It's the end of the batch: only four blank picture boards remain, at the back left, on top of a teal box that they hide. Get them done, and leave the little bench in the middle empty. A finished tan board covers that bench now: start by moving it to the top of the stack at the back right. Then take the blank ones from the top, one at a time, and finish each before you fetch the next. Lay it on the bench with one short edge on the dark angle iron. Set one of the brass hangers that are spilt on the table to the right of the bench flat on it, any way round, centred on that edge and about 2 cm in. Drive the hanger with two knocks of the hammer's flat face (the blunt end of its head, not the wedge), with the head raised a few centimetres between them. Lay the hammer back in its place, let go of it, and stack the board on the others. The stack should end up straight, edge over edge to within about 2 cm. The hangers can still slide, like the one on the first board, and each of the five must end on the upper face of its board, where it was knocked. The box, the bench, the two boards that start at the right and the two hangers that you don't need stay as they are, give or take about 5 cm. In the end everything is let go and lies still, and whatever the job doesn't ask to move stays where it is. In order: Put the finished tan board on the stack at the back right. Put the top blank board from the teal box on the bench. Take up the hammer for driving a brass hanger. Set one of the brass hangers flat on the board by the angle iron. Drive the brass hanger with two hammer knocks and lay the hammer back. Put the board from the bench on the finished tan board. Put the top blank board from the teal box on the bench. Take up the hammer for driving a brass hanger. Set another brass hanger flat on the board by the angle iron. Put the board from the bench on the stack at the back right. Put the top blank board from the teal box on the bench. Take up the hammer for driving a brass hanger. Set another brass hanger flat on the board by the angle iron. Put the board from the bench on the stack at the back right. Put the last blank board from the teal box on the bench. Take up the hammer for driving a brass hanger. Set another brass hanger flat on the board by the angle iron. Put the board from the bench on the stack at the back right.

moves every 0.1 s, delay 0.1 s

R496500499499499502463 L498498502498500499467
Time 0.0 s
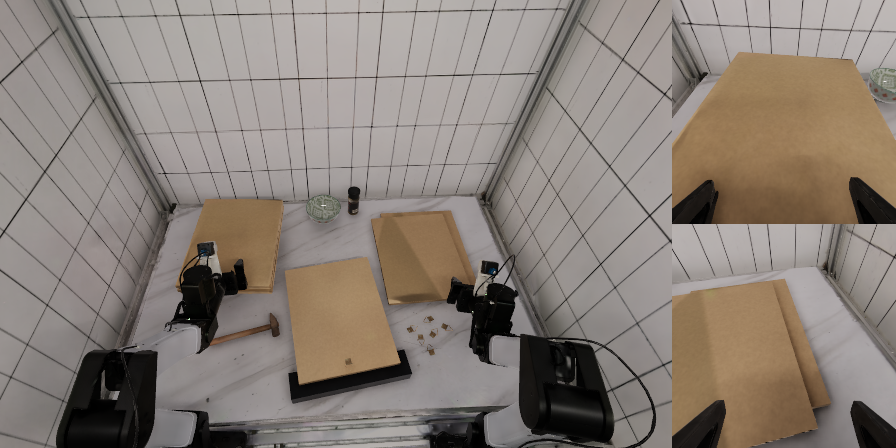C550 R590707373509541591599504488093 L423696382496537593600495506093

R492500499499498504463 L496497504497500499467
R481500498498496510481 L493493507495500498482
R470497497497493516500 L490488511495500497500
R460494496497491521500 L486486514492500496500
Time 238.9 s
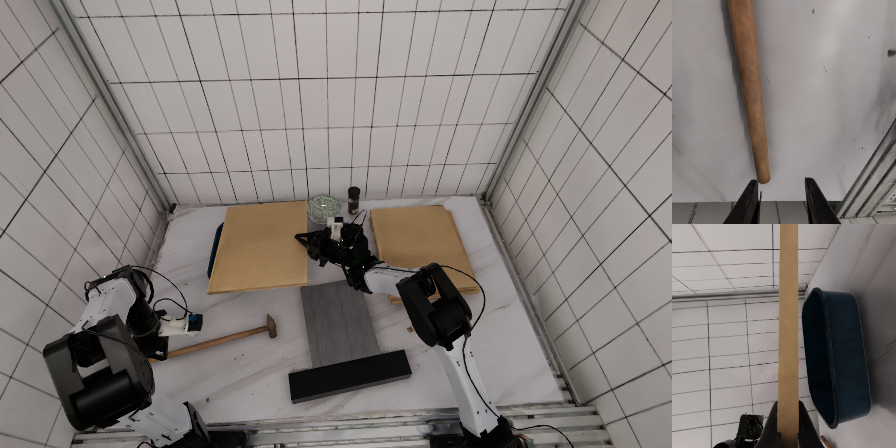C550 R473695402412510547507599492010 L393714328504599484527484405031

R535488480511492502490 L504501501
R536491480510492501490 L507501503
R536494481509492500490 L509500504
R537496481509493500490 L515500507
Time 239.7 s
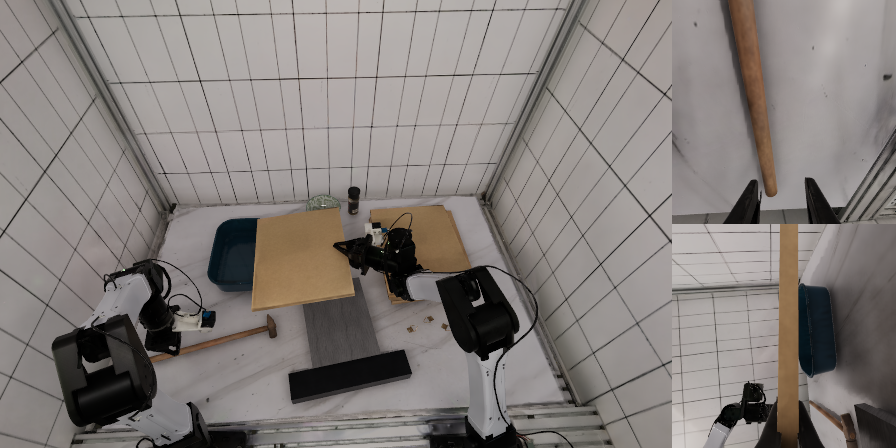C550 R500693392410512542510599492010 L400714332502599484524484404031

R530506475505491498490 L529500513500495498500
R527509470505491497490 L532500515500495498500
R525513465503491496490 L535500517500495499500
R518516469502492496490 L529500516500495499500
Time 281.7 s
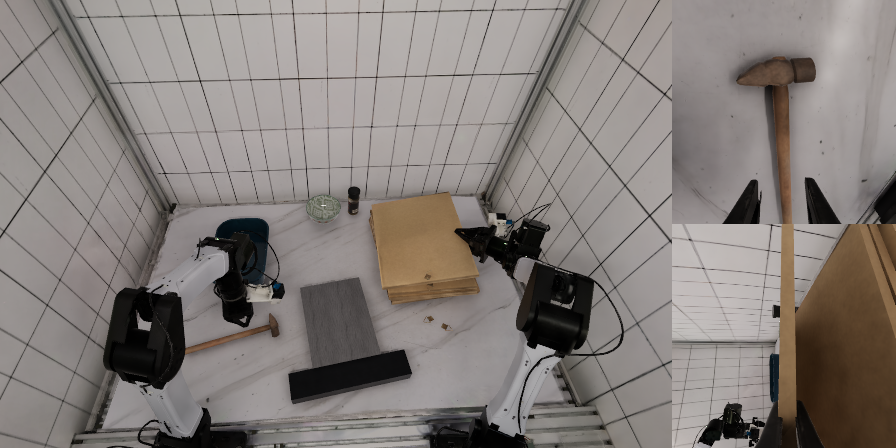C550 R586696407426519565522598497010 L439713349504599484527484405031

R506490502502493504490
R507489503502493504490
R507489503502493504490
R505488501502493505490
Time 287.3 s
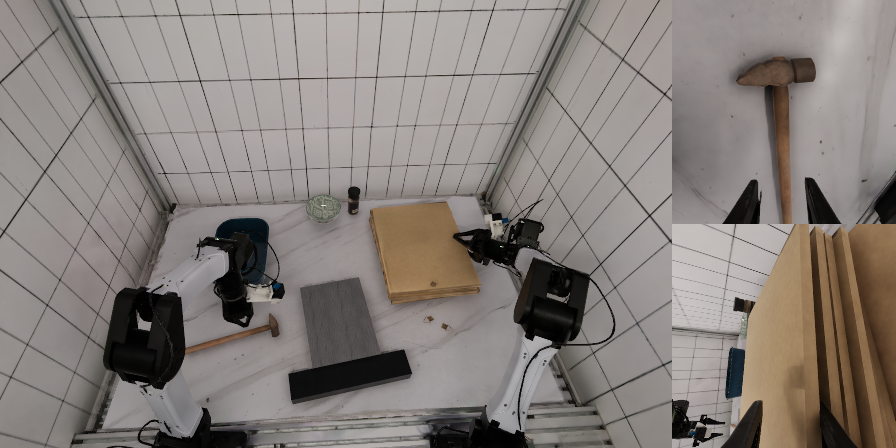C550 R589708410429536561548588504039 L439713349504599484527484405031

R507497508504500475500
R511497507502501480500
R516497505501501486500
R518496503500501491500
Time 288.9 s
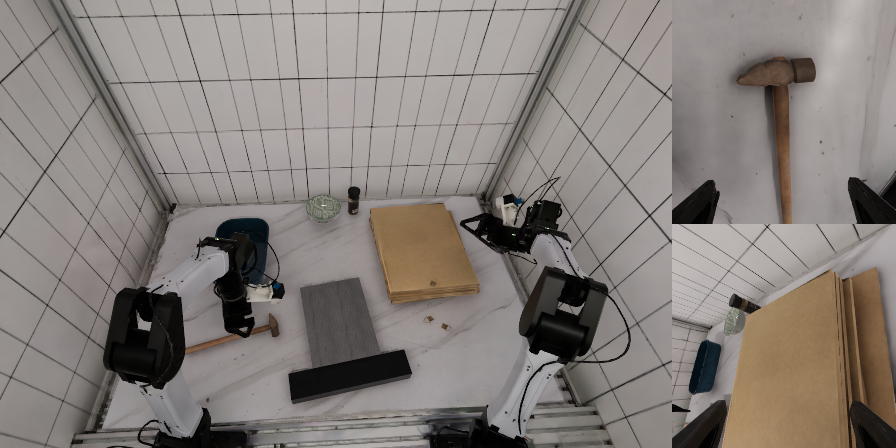C550 R593691406439548564569571513091 L439713349504599484527484405091

R497496482495501500500
R498496484495501500500
R498496486495501500500
R498496485495502500500
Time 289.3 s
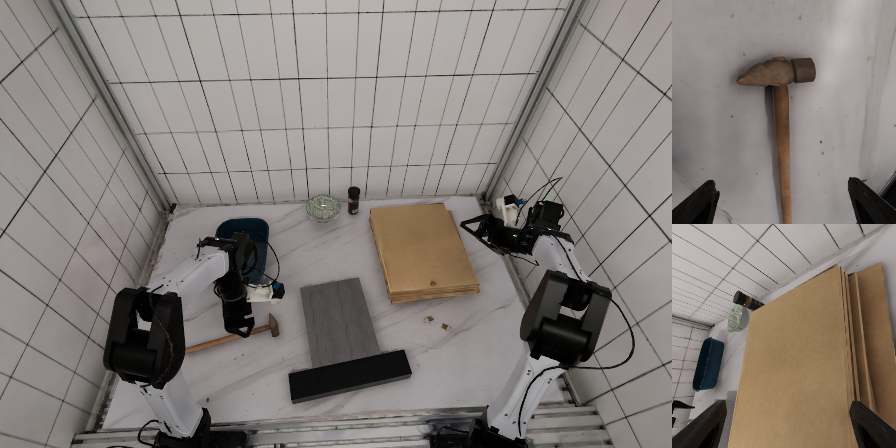C550 R592689403439548563569571512091 L439713349504599484527484405091

R497495484495502500500
R497495483495502500500
R499497486495501500500
R500501488495502500500
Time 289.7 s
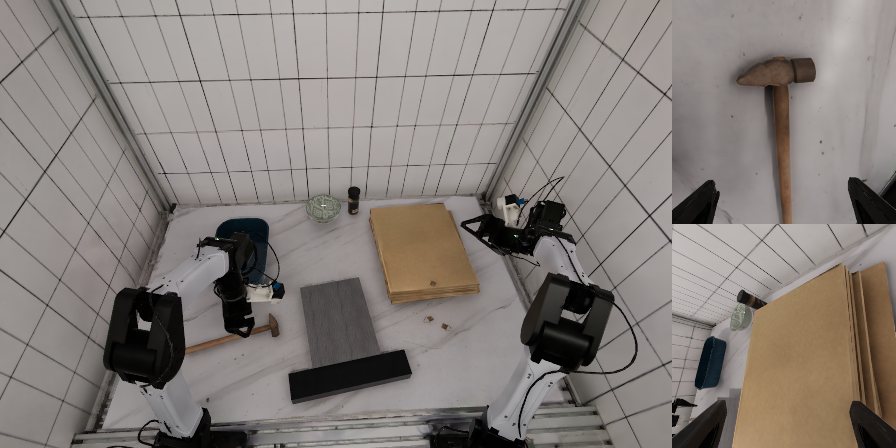C550 R591687401439548564569571513091 L439713349504599484527484405091

R500503490495502501500
R500503490495502500500
R501502491495502500500
R501501491496502500500
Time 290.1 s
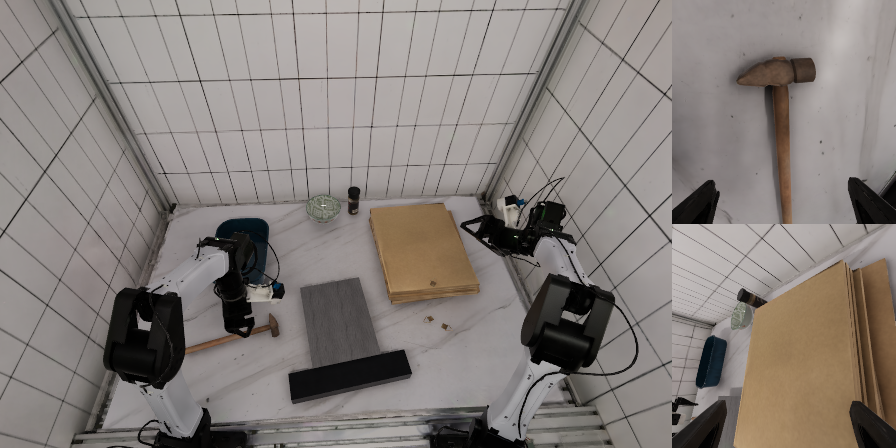C550 R591687401439548563569571512091 L439713349504599484527484405091

R501501492496501500500
R501502494496501500500
R501503497497501499500
R501503500
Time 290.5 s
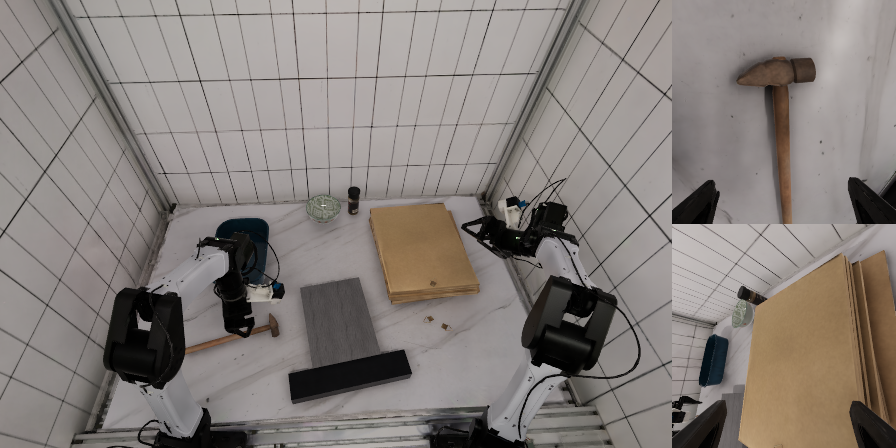C550 R591687398439550562568573509091 L439713349504599484527484405091

R501501501
R501500502
R500499502
R500499502
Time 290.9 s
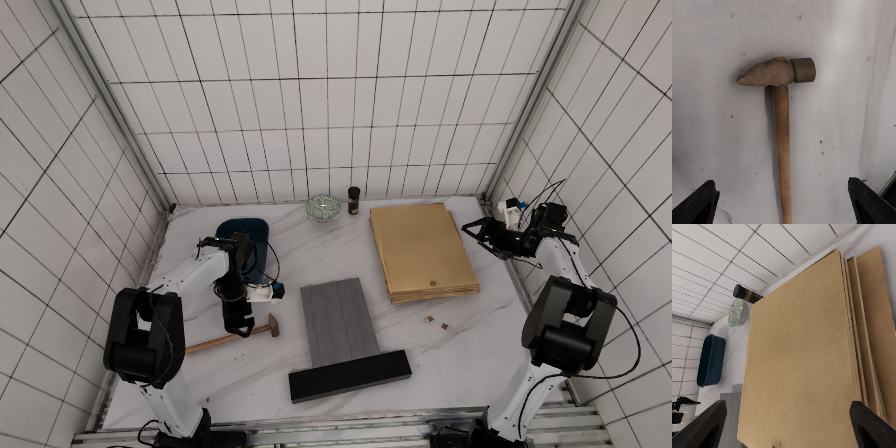C550 R591688398440551562569572508091 L439713349504599484527484405091

R500499502
R500498502
R500498502
R500498502
R501498502
R501499501
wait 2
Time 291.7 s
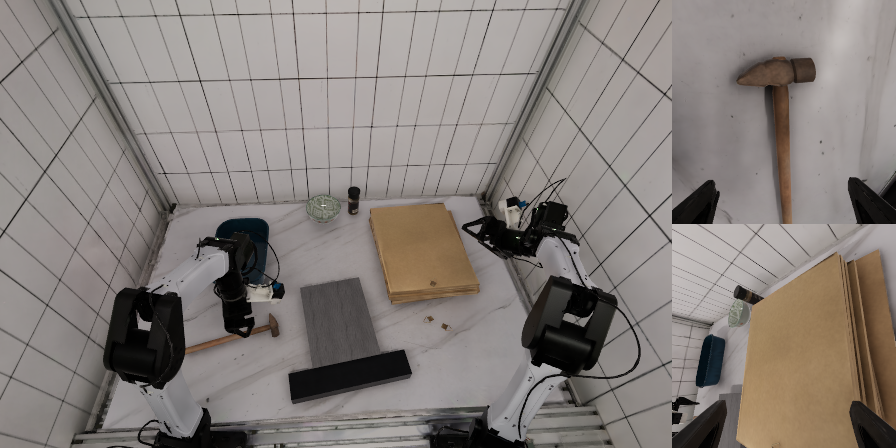C550 R591687398440551562570571508091 L439713349504599484527484405091

hold
hold
hold
hold
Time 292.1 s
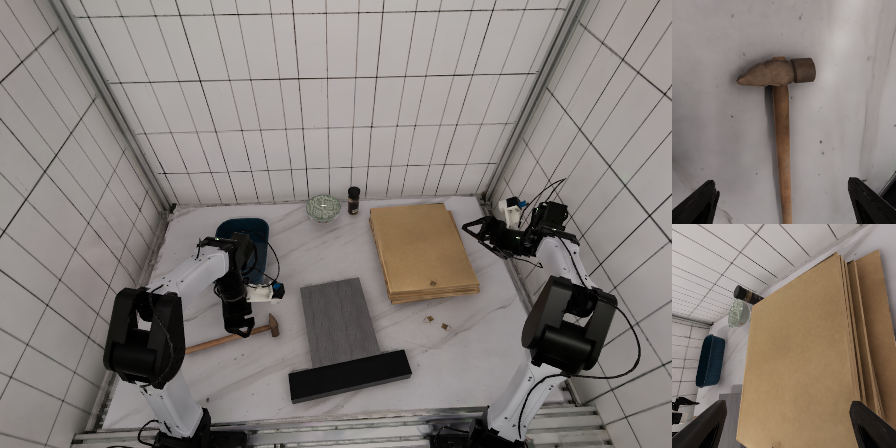C550 R591687398440551562570571508091 L439713349504599484527484405091

hold
hold
hold
hold
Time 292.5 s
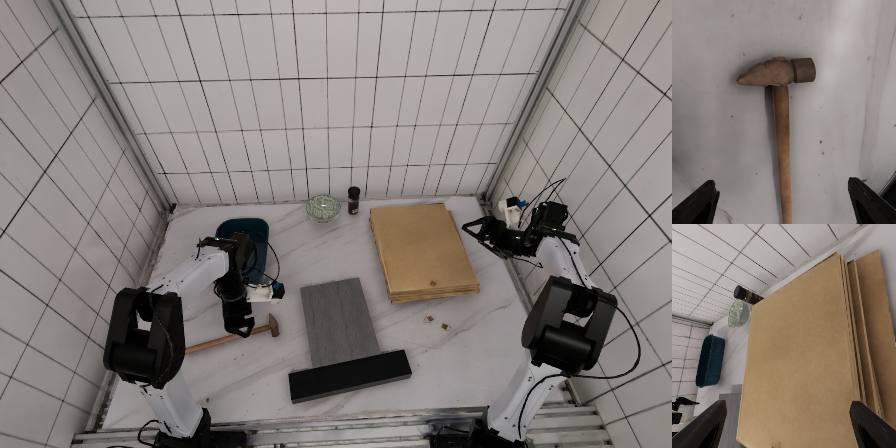C550 R591687398440551562570571508091 L439713349504599484527484405091

hold
hold
hold
hold
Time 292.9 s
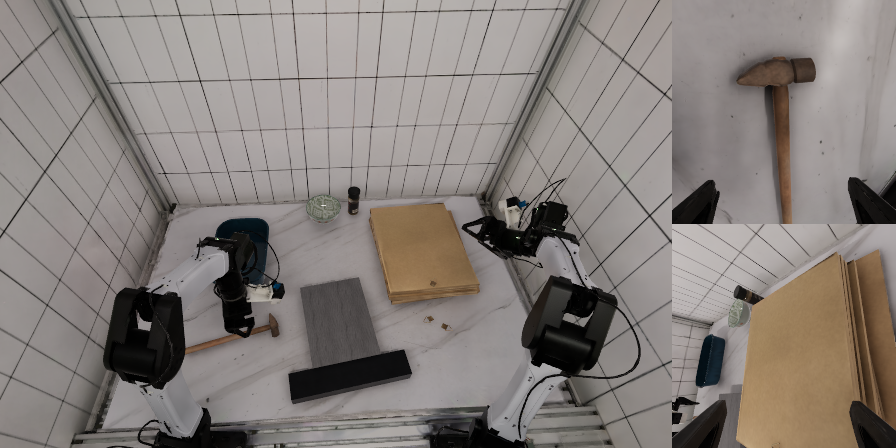C550 R591687398440551562570571508091 L439713349504599484527484405091

done
